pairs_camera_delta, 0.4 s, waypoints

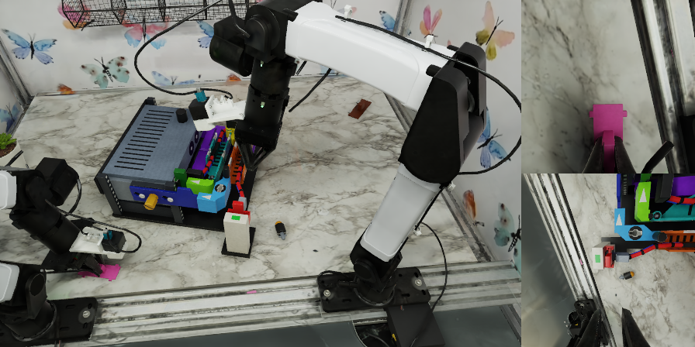R -14 -23 646, -19 75 63, 18 -60 78, 21. L -323 184 745, 35 68 65, -14 72 -68, 10. Camera 685, -1 -69 -72

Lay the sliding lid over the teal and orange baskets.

R: position x=+1 y=-11 z=+59 rotation rx=-3.0 ry=+10.9 rz=+23.5 grip=-1 | L: position x=+37 y=-113 z=-30 rotation rx=-1.9 ry=-12.6 rz=-7.1 grip=-10
